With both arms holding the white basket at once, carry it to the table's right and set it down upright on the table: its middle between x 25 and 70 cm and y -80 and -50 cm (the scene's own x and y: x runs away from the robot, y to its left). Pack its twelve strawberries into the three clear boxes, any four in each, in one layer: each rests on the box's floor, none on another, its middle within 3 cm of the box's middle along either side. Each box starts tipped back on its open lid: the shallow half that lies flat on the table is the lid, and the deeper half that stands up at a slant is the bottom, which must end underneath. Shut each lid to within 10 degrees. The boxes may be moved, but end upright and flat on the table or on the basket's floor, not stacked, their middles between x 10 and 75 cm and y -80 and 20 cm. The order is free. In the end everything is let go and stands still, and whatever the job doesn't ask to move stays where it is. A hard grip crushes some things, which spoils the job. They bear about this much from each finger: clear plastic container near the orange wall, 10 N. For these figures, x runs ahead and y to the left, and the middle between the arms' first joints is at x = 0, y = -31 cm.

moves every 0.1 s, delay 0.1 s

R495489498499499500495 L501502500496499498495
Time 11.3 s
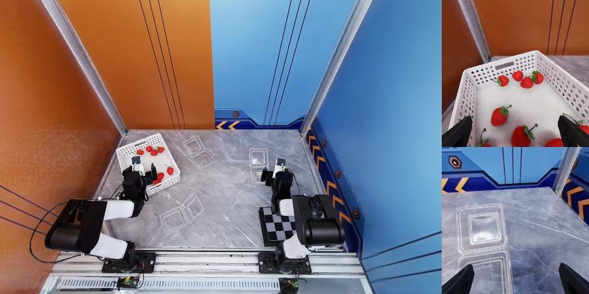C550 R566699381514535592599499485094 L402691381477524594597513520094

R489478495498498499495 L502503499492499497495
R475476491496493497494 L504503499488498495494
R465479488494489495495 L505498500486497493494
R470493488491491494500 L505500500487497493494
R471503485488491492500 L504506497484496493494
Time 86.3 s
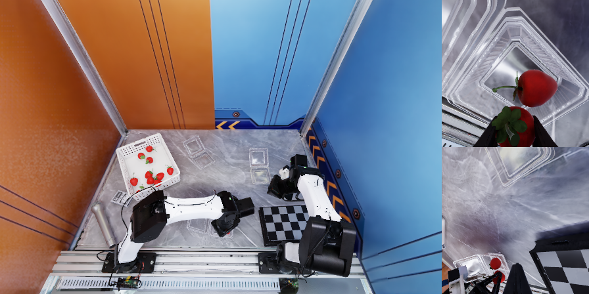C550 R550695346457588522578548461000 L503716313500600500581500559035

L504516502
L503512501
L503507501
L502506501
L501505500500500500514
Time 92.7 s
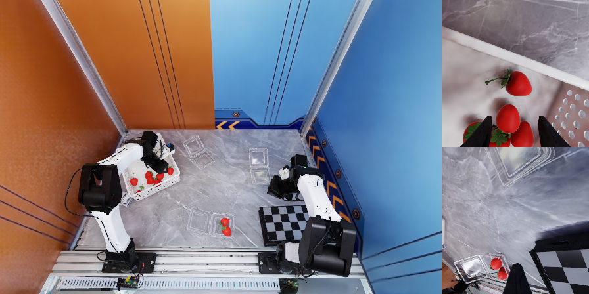C550 R550695346457588522578548461000 L423707386519596521576499436051

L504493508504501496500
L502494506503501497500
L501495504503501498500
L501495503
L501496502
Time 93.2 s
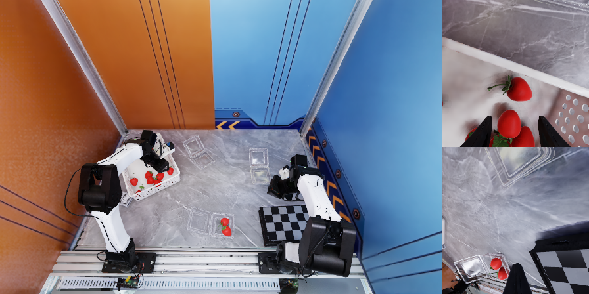C550 R550695346457588522578548461000 L424706388522595523576498435051

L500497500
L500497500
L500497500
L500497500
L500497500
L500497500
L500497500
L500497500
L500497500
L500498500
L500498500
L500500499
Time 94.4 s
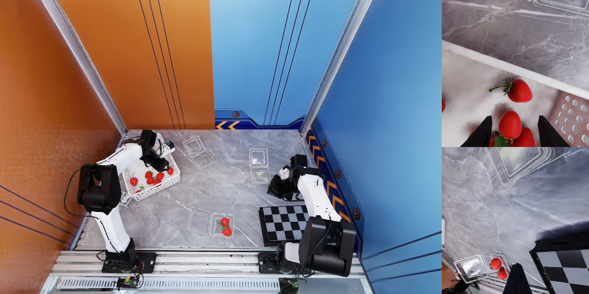C550 R550695346457588522578548461000 L424705388522594524576499435051

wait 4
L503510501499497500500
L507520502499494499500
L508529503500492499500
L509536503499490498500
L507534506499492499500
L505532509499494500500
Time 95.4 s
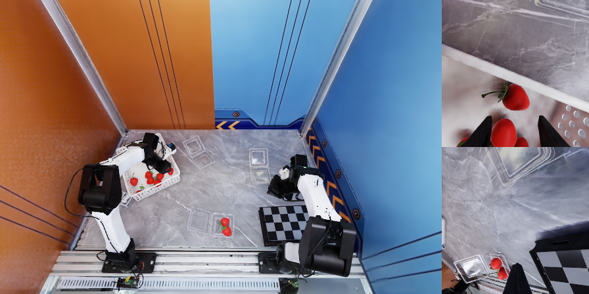C550 R550695346457588522578548461000 L427710388523593527579498439051

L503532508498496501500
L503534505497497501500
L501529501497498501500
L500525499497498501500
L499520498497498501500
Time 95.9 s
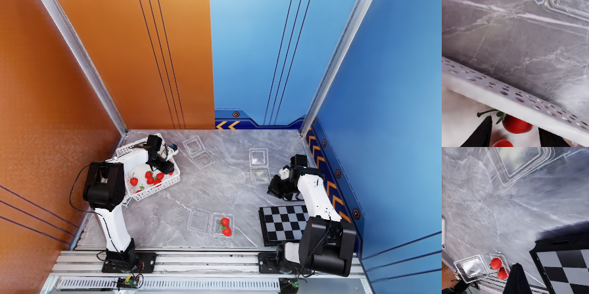C550 R550695346457588522578548461000 L428715391523593529581498441051

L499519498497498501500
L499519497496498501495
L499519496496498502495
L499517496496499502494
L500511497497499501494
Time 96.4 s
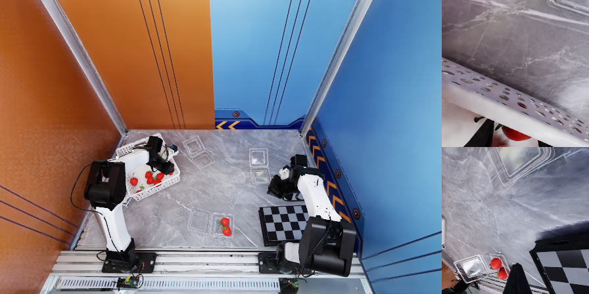C550 R550695346457588522578548461000 L428718391522594527581498442045

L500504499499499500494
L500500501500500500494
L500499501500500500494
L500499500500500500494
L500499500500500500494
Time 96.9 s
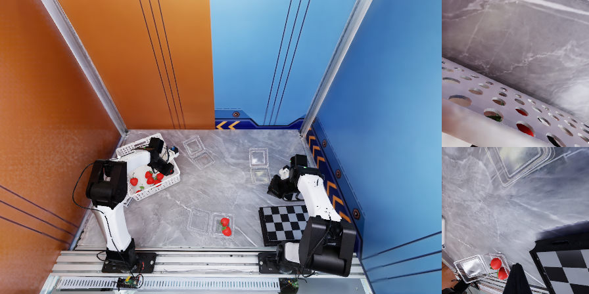C550 R550695346457588522578548461000 L428720391521594527582498442037

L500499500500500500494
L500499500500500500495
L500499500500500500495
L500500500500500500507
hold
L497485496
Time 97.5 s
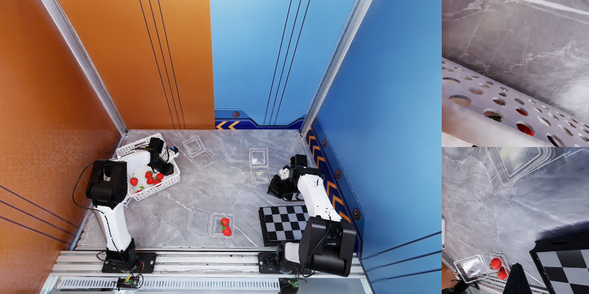C550 R550695346457588522578548461000 L428720391521594527582498442036

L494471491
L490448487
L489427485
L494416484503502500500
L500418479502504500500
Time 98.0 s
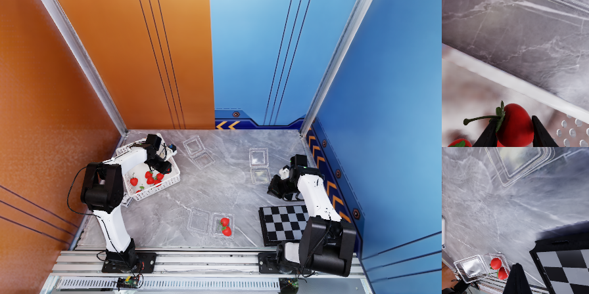C550 R550695346457588522578548461000 L427705388521594527582498443036

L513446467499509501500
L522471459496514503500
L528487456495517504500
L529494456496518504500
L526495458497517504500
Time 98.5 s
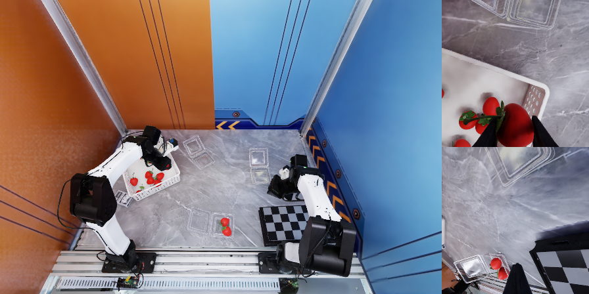C550 R550695346457588522578548461000 L435692377523595522573499431036

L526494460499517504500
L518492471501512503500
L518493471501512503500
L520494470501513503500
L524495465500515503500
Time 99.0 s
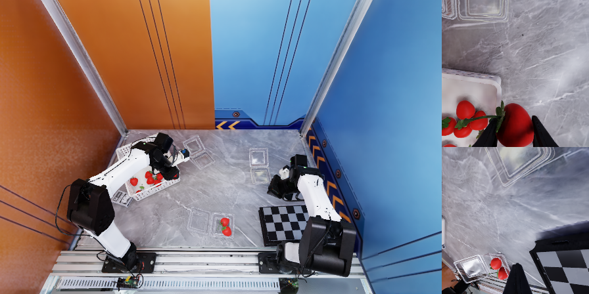C550 R550695346457588522578548461000 L446692365522596516560500420036

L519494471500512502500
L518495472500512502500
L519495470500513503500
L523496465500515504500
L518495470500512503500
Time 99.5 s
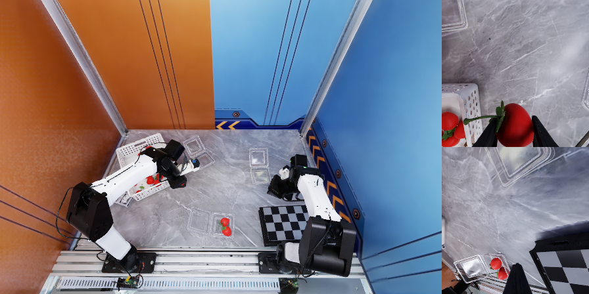C550 R550695346457588522578548461000 L457693354522597511544500410036

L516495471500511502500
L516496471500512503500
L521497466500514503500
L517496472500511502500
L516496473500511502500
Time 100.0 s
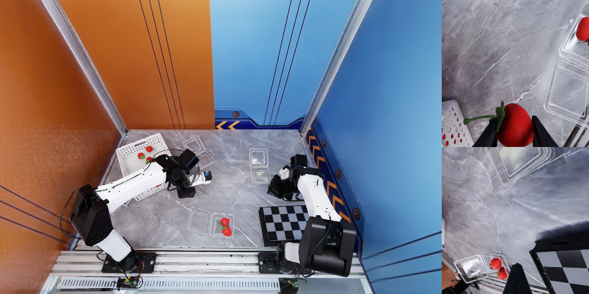C550 R550695346457588522578548461000 L468693342520598506526501403036

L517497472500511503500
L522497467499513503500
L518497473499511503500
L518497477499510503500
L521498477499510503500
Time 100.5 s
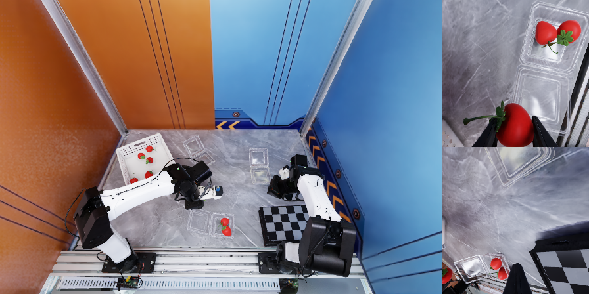C550 R550695346457588522578548461000 L476694331518598503510501401036

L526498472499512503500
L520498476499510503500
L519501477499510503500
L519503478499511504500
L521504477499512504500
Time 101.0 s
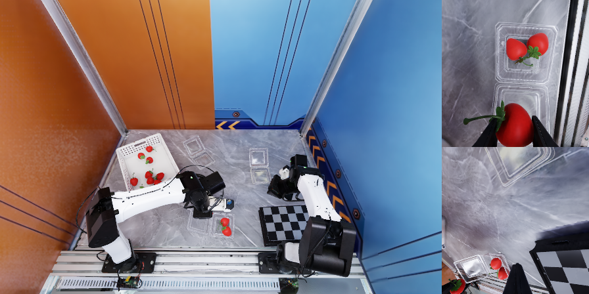C550 R550695346457588522578548461000 L486695322515599499494500400036

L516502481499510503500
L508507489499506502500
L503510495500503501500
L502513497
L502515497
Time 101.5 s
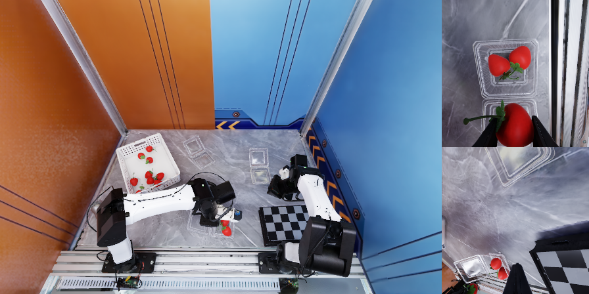C550 R550695346457588522578548461000 L491698316513599497486499401036

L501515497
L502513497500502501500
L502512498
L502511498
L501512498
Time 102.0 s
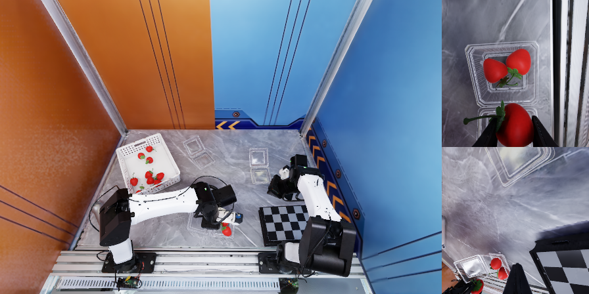C550 R550695346457588522578548461000 L492703315512599497485499401036

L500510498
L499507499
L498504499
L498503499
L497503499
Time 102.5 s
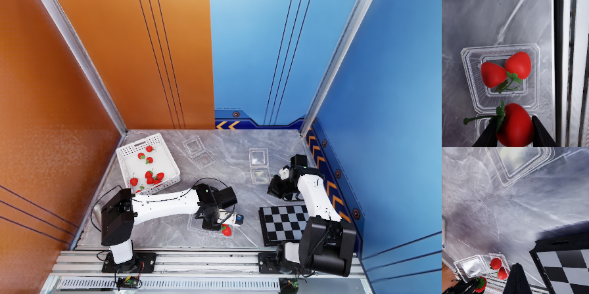C550 R550695346457588522578548461000 L492704315513599497484500401036

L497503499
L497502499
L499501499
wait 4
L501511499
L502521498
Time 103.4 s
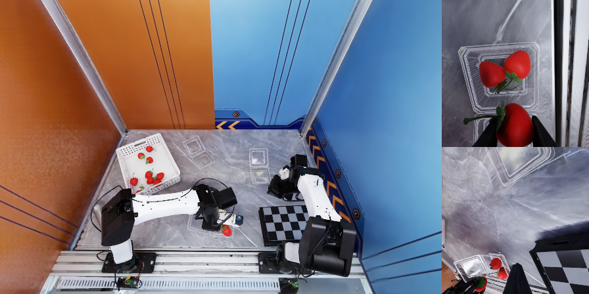C550 R550695346457588522578548461000 L492705315512599497484499401036

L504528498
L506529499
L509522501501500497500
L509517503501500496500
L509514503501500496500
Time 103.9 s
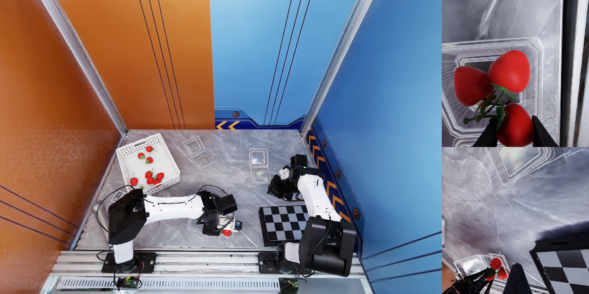C550 R550695346457588522578548461000 L491717313509600496483498401036

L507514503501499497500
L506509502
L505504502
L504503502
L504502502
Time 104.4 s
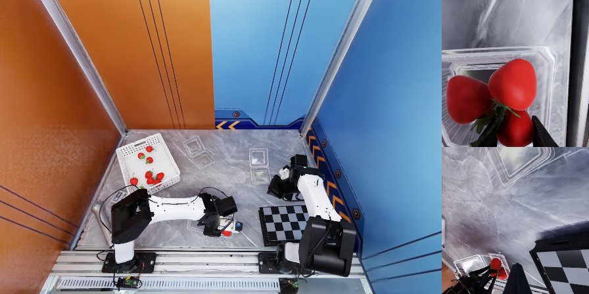C550 R550695346457588522578548461000 L492720314510599496484498401036

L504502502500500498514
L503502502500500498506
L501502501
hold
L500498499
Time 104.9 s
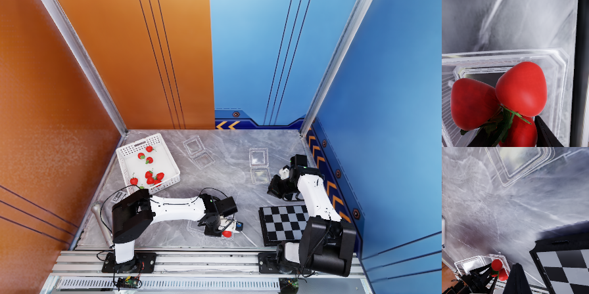C550 R550695346457588522578548461000 L493721314512599497484499401042

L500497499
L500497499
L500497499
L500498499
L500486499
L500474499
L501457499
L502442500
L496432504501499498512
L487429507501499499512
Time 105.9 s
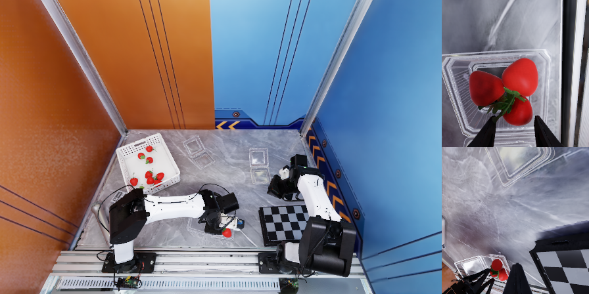C550 R550695346457588522578548461000 L495708315513599497484500401047

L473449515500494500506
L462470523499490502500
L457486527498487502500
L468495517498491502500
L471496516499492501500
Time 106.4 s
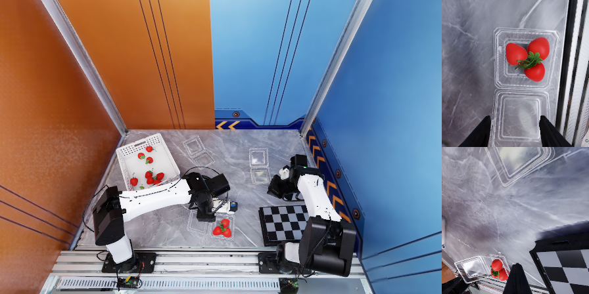C550 R550695346457588522578548461000 L484697324512599499498499400053

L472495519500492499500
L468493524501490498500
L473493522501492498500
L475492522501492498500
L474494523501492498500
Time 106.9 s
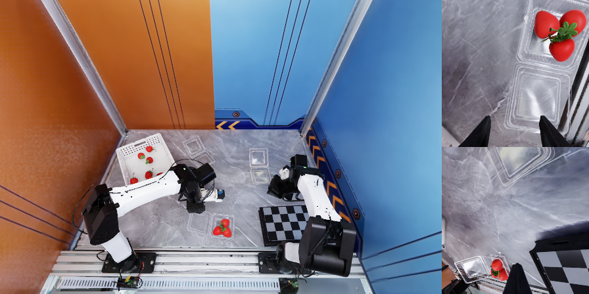C550 R550695346457588522578548461000 L474696332512599499511498401053

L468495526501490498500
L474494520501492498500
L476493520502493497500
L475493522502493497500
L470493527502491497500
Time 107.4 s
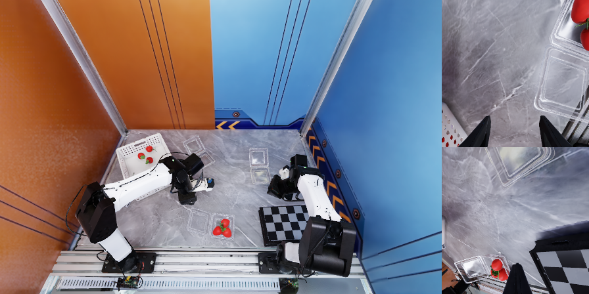C550 R550695346457588522578548461000 L463697342513599500524497403053

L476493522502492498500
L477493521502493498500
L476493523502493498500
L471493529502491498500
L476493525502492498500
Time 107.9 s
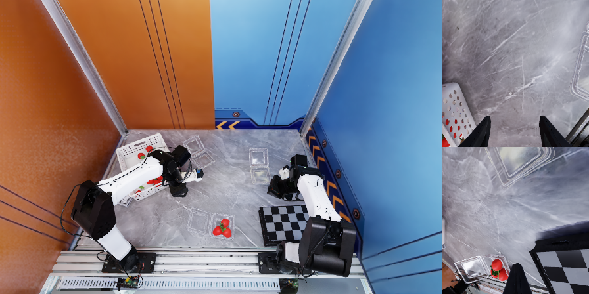C550 R550695346457588522578548461000 L451696351513599503539497408053

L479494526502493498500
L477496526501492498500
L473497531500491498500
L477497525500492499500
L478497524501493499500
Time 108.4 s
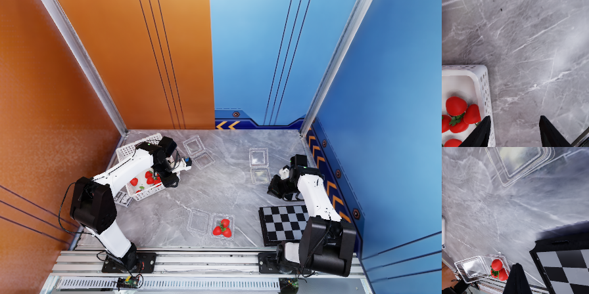C550 R550695346457588522578548461000 L440695363514599506552498415053

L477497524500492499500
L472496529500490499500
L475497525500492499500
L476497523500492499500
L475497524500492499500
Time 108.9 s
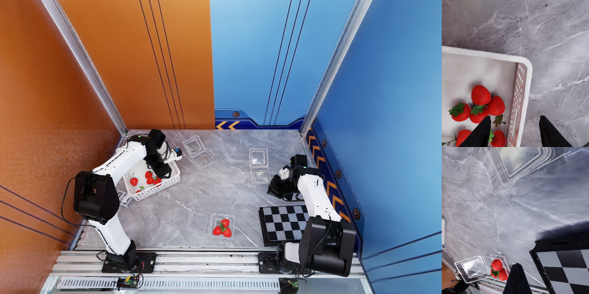C550 R550695346457588522578548461000 L430695372514599508562498422053

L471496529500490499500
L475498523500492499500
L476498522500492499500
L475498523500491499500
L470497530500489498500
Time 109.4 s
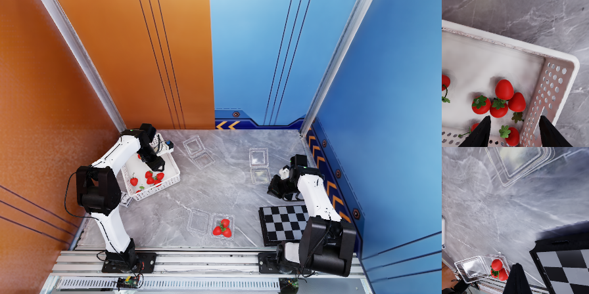C550 R550695346457588522578548461000 L420694382513599510571498430053

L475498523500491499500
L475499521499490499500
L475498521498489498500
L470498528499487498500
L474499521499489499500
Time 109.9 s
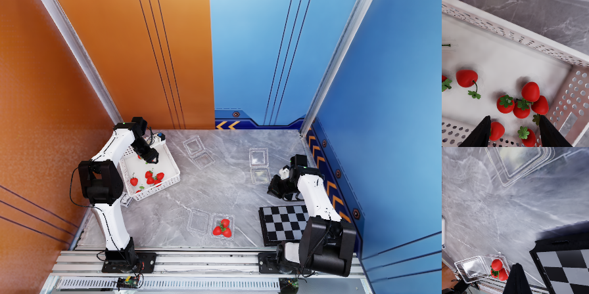C550 R550695346457588522578548461000 L409694393513598514580498440053

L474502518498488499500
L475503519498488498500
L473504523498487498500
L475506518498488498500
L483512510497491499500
